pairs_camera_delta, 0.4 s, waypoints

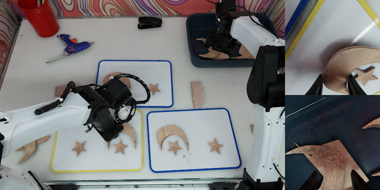R 302 -192 859, 15 10 98, 92 34 -18, 57. L -105 121 710, 5 42 91, 67 66 -34, 41. Camera 718, -1 -45 -89

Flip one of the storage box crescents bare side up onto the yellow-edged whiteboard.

R: position x=-1 y=+4 z=+10 rotation rx=-0.7 ry=-0.2 rz=-0.5 grip=+1 | L: position x=-6 y=+11 z=+8 rotation rx=-1.6 ry=-1.3 rz=+1.2 grip=-11
